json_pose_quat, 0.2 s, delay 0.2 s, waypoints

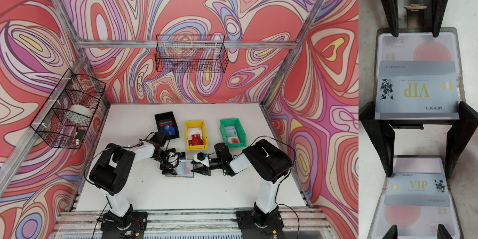R 249 -19 21, 4 92 -38, 100 -5 -1, 42. L 254 75 22, -5 -59 -80, -100 8 1, 85. Camera -130 61 878, 64 -1 -77, -1 -100 0
{"right": {"position": [0.249, -0.019, 0.021], "rotation": [0.386, -0.602, -0.571, -0.402], "gripper": 0.042}, "left": {"position": [0.254, 0.075, 0.022], "rotation": [0.233, 0.646, -0.696, 0.209], "gripper": 0.085}}

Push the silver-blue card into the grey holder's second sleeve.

{"right": {"position": [0.242, -0.030, 0.002], "rotation": [0.370, -0.635, -0.567, -0.373], "gripper": 0.043}, "left": {"position": [0.254, 0.063, 0.025], "rotation": [0.236, 0.645, -0.696, 0.210], "gripper": 0.078}}
